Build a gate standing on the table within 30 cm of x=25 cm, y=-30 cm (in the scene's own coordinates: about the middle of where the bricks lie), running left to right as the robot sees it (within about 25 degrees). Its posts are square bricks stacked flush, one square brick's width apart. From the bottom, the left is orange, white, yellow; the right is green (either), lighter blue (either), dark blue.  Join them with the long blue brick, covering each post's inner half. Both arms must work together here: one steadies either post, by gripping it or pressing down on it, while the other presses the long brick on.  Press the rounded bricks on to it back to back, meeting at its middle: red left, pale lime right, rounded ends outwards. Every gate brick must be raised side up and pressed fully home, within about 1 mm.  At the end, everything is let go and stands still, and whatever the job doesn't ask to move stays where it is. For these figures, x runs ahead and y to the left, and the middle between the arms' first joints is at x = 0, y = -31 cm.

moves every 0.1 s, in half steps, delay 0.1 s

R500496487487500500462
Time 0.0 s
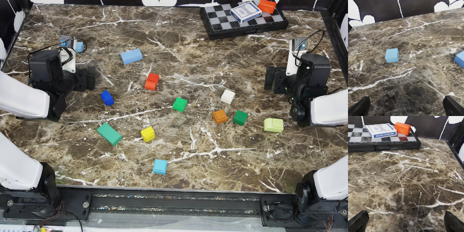C559 R582652384512545589599488493094 L429654388501545589598515491093

R499492476477500500462
R483466468467486493480
R467442470462474486500
R437468460442450476500
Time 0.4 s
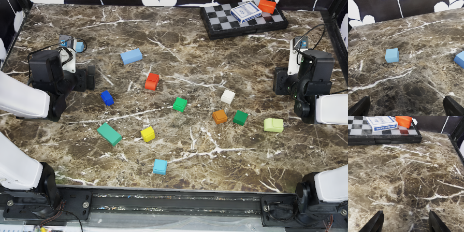C559 R582649381511552585599487496056 L429654388501545589598515491093

R409512441420432468500
R391554423399418464500
R387568408390414461500
R391564407388412459500
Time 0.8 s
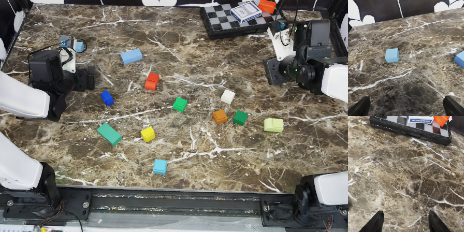C559 R568644379496575566592477531056 L429654388501545589598515491093

R396552406393412459500
R400544425406420463500
R405538442419428466500
R433534455440450478500
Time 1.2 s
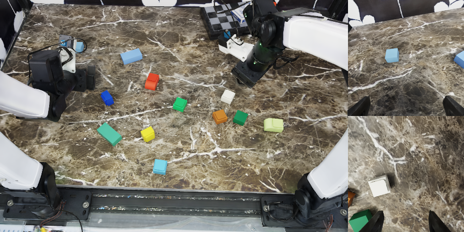C559 R548652374494597523565487575056 L429654388501545589598515491093

R458530464458466484500
R490520464473482491500
R501512472482490493500
R504502479488496497500
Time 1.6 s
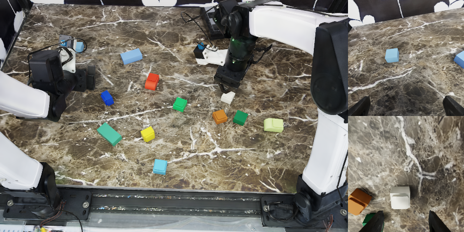C559 R540657372499600505550496587056 L429654388501545589598515491093

R502500483490496497500
R503500485490498497500
R503500485490498497500
R503500485490498497500
R503500488492498499500
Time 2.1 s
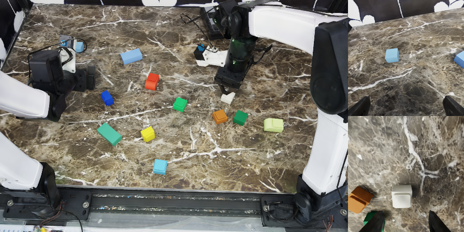C559 R540657371499600503550497587056 L429654388501545589598515491093

R500500493
R499500496
hold
hold
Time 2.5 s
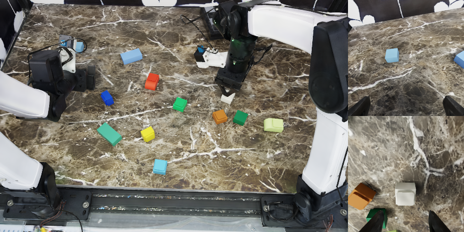C559 R540657370500600500549500587056 L429654388501545589598515491093

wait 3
R496518508504500502500
R494536515507500502500
R494554512507500502500
R500566503
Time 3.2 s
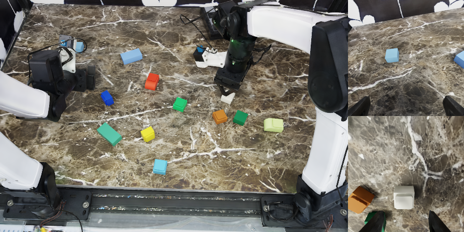C559 R540659371499600502549499587056 L429654388501545589598515491093

R504560495499500498500
R504546492499500498500
R502528496
R504518495
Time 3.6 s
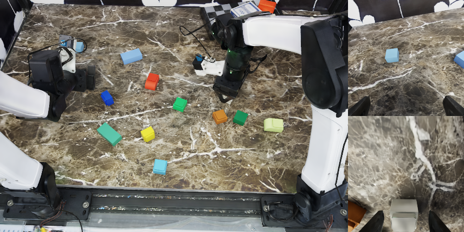C559 R540667370499600501549500587056 L429654388501545589598515491093

R502512496
R504512495
R504512492
R504512492
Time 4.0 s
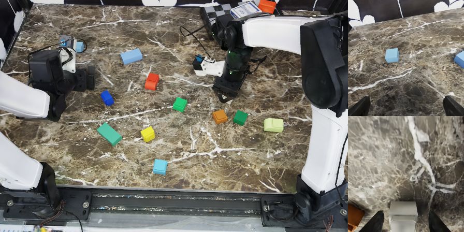C559 R540667371499600502549499587056 L429654388501545589598515491093

R505510494
R503504498
hold
hold
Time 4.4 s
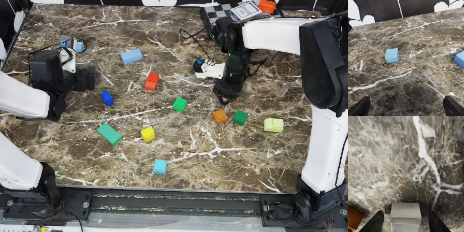C559 R540669370499600501549500587056 L429654388501545589598515491093

hold
R502500499500500500460
R502500499500500500460
R500500500500500500464
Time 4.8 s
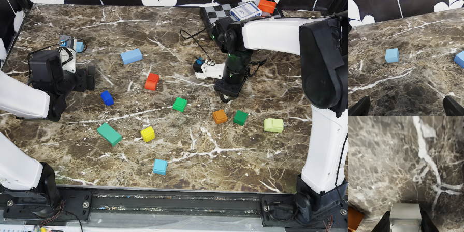C559 R540669370499600501549500587033 L429654388501545589598515491093

R500500500500500500471
R500500500500500500471
R500500500500500500471
R504470489495500496490
R510442477489502496490
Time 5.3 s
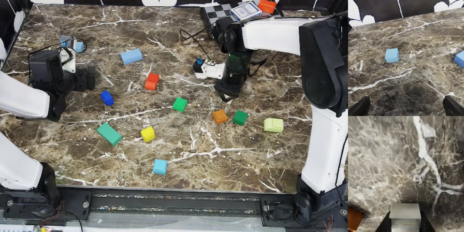C559 R540669370499600501549500587031 L429654388501545589598515491093

R503406480496524498490
R488378491507548502490
R472398473512582506490
R460434450512608506490
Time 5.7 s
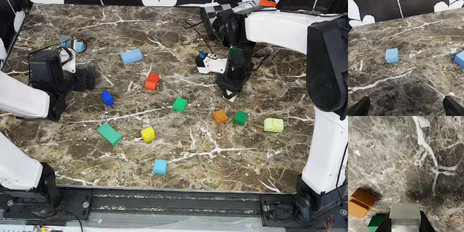C559 R540660367500600499559501581031 L429654388501545589598515491093

R460480428504610505490
R465512418498604504490
R474520447502574503490
R481516472505548504490
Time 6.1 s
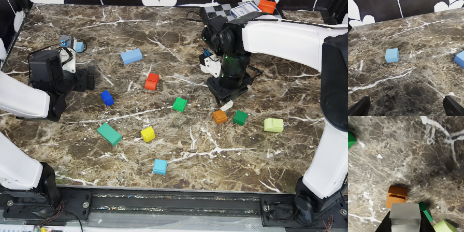C559 R535658355500600498588500548031 L429654388501545589598515491093

R488506497509528506490
R491500504508518504490
R492492506508510504490
R490486507508506504490
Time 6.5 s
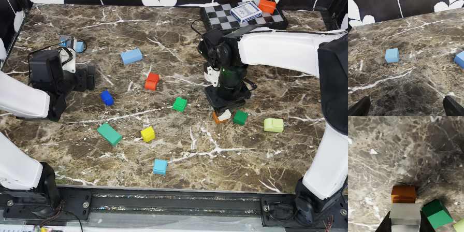C559 R534662352501600498594500535031 L429654388501545589598515491093

R492486506506504505490
R494486505505504504490
R494486505505504504490
R494486505505504504490
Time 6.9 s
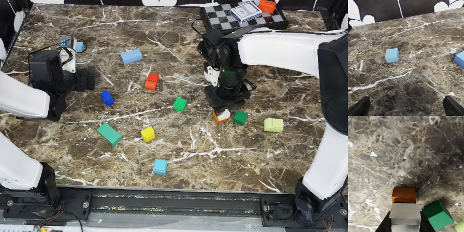C559 R534662352500600498594500533031 L429654388501545589598515491093

R494486505505502504490
R495488504
R497492502
hold
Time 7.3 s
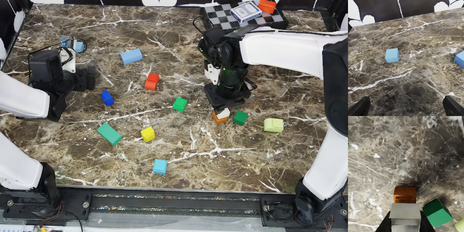C559 R533661353499600500595501532031 L429654388501545589598515491093

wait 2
R498502501
R498504501
R497506502
R498508501502498499490
R498512501
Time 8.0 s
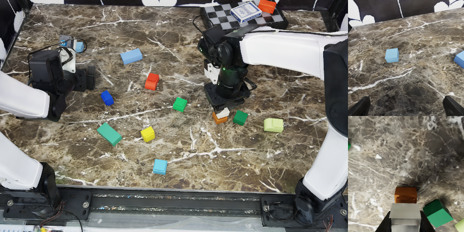C559 R533660353499600501595501532031 L429654388501545589598515491093

R500514500
R504514499
R506516498
R506514498
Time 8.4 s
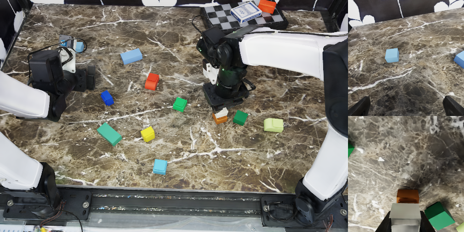C559 R532661354498600502594501533031 L429654388501545589598515491093

R505514496
R506512498
R508512497
R506512495
R506512495
R506512495
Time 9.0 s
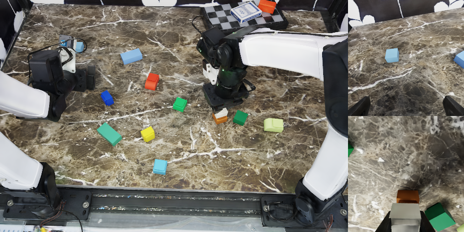C559 R532661353498600502594501533031 L429654388501545589598515491093

R504508499
R504508499
R503506500
R503504500
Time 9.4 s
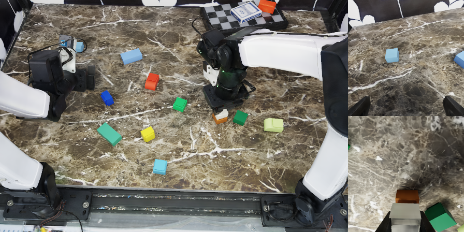C559 R532662353498600502594501533031 L429654388501545589598515491093

hold
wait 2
R504510495496500498490
R507518490494500495490
R510522487491500494490
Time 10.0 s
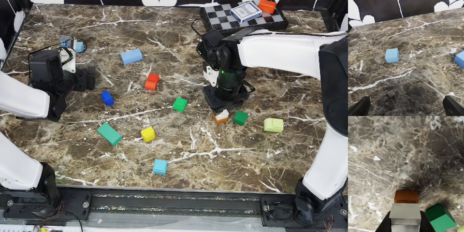C559 R533663353500600501594500533031 L429654388501545589598515491093

R511522484491500494490
R513528477488500494490
R517534472486500491490
R520536470486500491506
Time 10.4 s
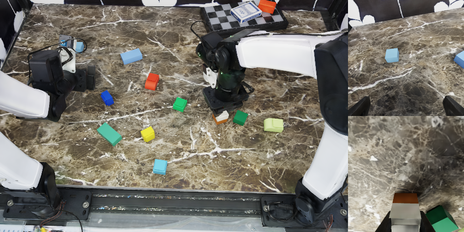C559 R533664353500600500594500533031 L429654388501545589598515491093

R523542465482500489500
R523542465482500489500
R523540465482500489500
R523540465482500489500
R523540465482500489500
R523540465482500489500
R523540465482500489500
R523540465482500489500
R523540465482500489500
R513524480491500494500
R502508496499500498500
R506494491496500498490
R507482487495500496490
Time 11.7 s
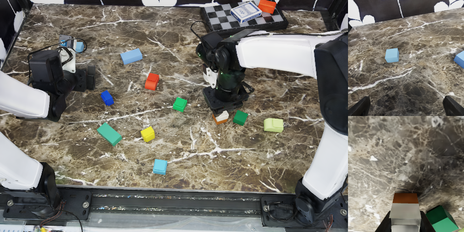C559 R533664353500600500594500533031 L429654388501545589598515491093

R492456483494512495490
R476430478494522495490
R415418487500534500490
R368424492506542505490
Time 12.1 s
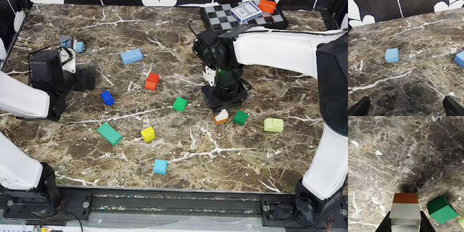C559 R530659351502600498596499529031 L429654388501545589598515491093

R351476486504540505490
R356524479500536503490
R407550480496528498490
R440550491497520500490
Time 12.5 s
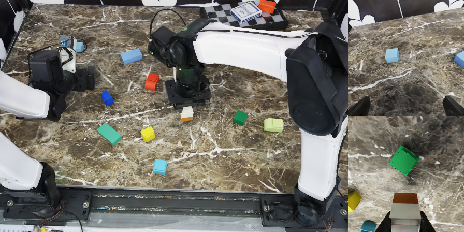C559 R506657349500600501599500517031 L429654388501545589598515491093

R471524502502514503490
R482506509505510506490
R489502508504508505490
R495506506502506503490
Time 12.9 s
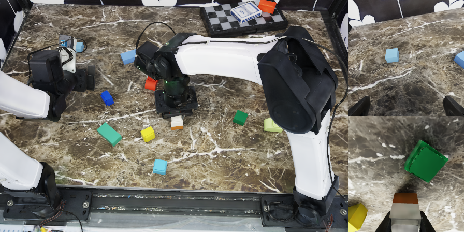C559 R502663348501600500599499512031 L429654388501545589598515491093

R500508503
R503510500
R503506500
hold
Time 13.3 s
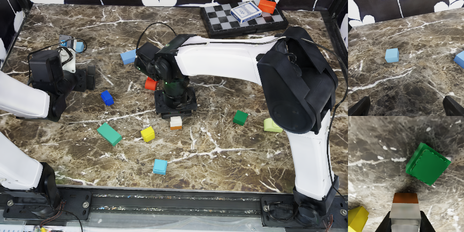C559 R501664348500600501599500511031 L429654388501545589598515491093

hold
hold
hold
R500500500499502498520
R500500500499502498520
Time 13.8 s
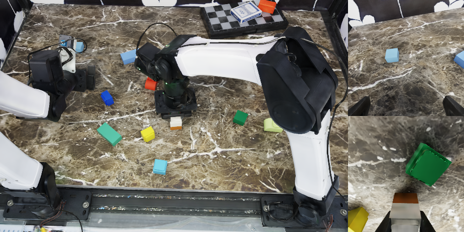C559 R501664348500600501599500511033 L429654388501545589598515491093

R500500500499500498514
hold
R506480495498500497500
R511460492496500495500
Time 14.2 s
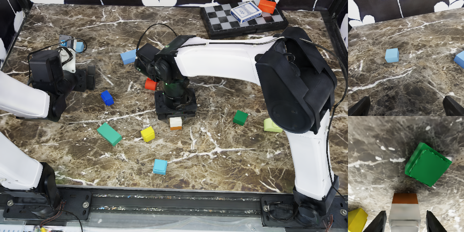C559 R502664348501600500599499510049 L429654388501545589598515491093

R503438498499500498500
R494420505502500503500
R491430494504506505506
R493448480504512505506
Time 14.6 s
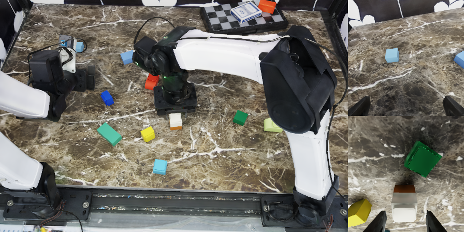C559 R501658348502600499600498509051 L429654388501545589598515491093

R486466435501528504500
R469472393501538504500
R458476353501540504500
R453478340501542504500
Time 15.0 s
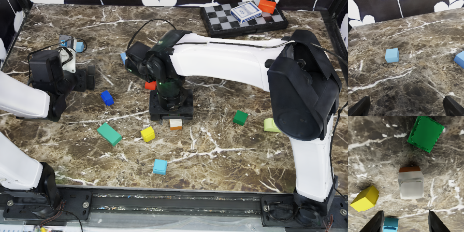C559 R498656338503600499600497499055 L429654388501545589598515491093

R463480372500532507500
R472482411502522509500
R484486457502514509500
R491490484502510509500
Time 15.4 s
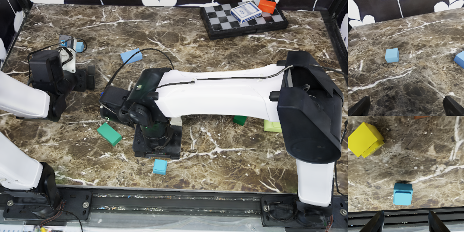C559 R492655317504600499599496490055 L429654388501545589598515491093

R494496495502506509500
R496500498502504509500
R499500498500502507500
R500498497499502506500
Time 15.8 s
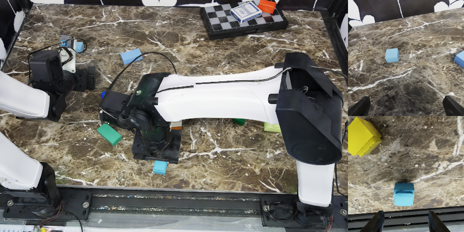C559 R492657316503600499599497486055 L429654388501545589598515491093

R499494498
R500492497
R500490497
R502490496
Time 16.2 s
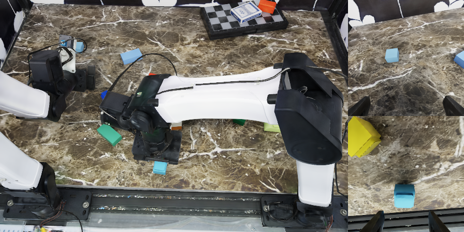C559 R492658316503600499599497485055 L429654388501545589598515491093

R499490496
R499490496
R499488496
R499488498
R497490500
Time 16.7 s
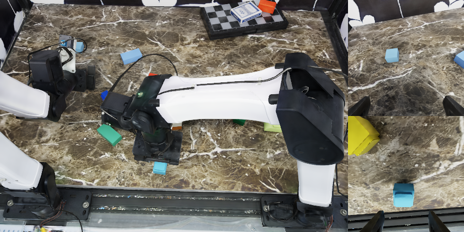C559 R492658316502600498599498485055 L429654388501545589598515491093

R498496501
hold
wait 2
R493520500502500503500
R485540504505502506500
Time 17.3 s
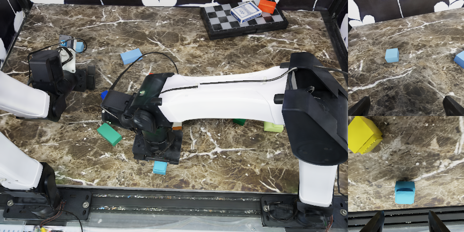C559 R492657316500600499599500485055 L429654388501545589598515491093

R487556503504504505500
R488562504
R494556502502502499500
R502556499500502493500
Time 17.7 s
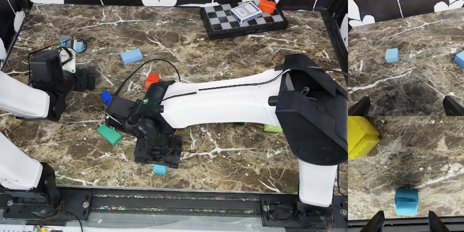C559 R491662316497600500599503484055 L429654388501545589598515491093

R502542499500500493500
R502530499500500493500
R503522498
R504522499
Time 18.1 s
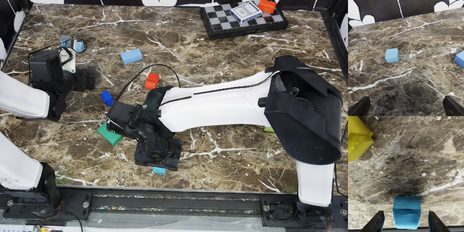C559 R491666316498600500599502483055 L429654388501545589598515491093

R504522499
R504522499
R504518499
R502510499
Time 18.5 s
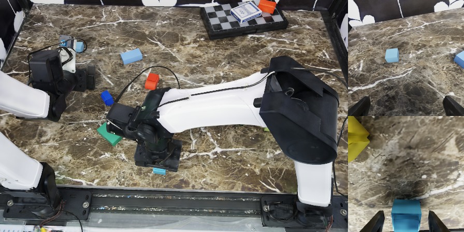C559 R491668316499600499599500483055 L429654388501545589598515491093

hold
hold
hold
hold
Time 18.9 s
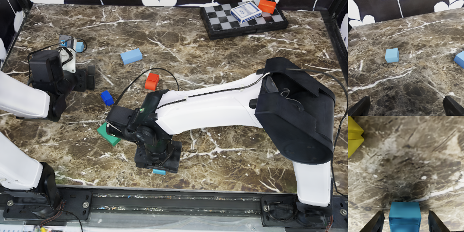C559 R491669315500600499599499483055 L429654388501545589598515491093

hold
R501498502501500502460
R500498500501500502460
R500498500500500500465
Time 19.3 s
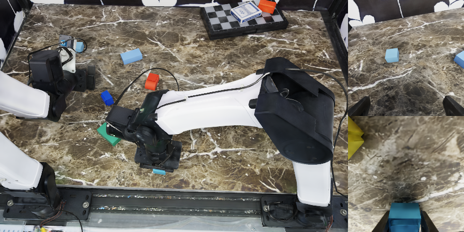C559 R492669316501600499599499483033 L429654388501545589598515491093

R500498500498500501471
R500498500498500501471
R500498500498500501471
R508488497498500497490
R516476495498500494490
R528440511496500491490
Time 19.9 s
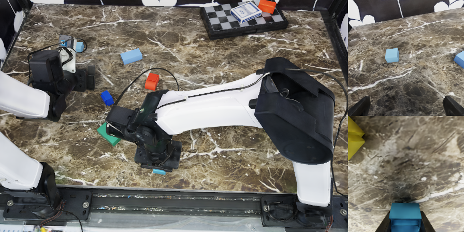C559 R492669316501600499599499483031 L429654388501545589598515491093

R535406529496500491490
R536368580498508497490
R545346624498514501490
R548372665502520506490
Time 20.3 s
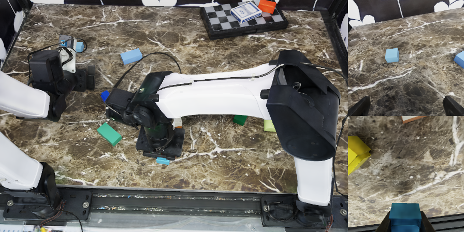C559 R494658323504600498598496480031 L429654388501545589598515491093

R550410678502520506490
R549488664501518504490
R541554652498516501490
R531592600496508498490
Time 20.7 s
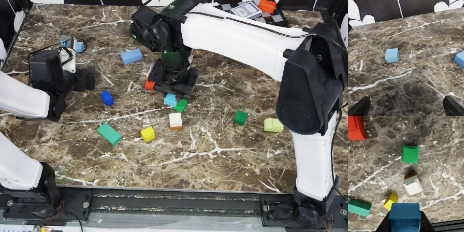C559 R501644354497600503593504462031 L429654388501545589598515491093

R511592567498504501490
R496560528501498504490
R498544507498496501490
R498528501
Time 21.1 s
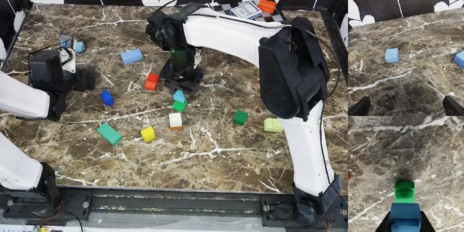C559 R506657364500600500591500458031 L429654388501545589598515491093

R498520501
R498512501
R500510500
R501510502
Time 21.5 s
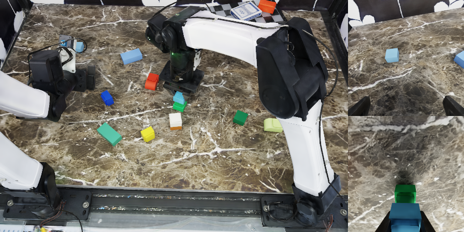C559 R506659364500600500591500458031 L429654388501545589598515491093

R500510500
R499508498
R499504498
hold
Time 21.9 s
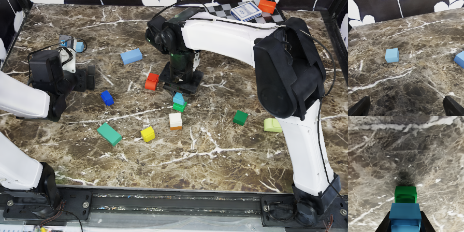C559 R505660364500600500591500460031 L429654388501545589598515491093

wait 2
R500502500
R500504500
R500506500
R500508500
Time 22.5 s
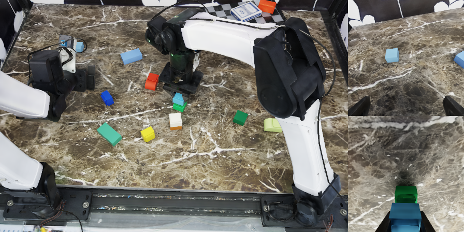C559 R505660364500600499592500460031 L429654388501545589598515491093

R500510500
R500510500
R500508500
R498506501
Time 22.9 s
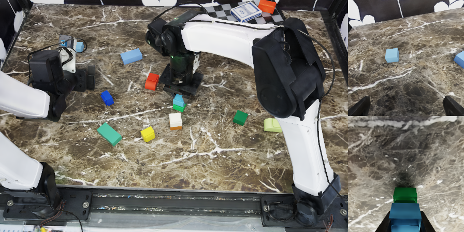C559 R505662363500600499592500460031 L429654388501545589598515491093

R498504501
hold
hold
hold
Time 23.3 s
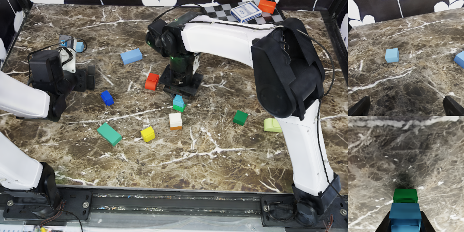C559 R505662364500600499592500460031 L429654388501545589598515491093

hold
R503514498496500498490
R508528494494500495490
R510534490492500493490
R512538486491500492490
R517548482490500490490
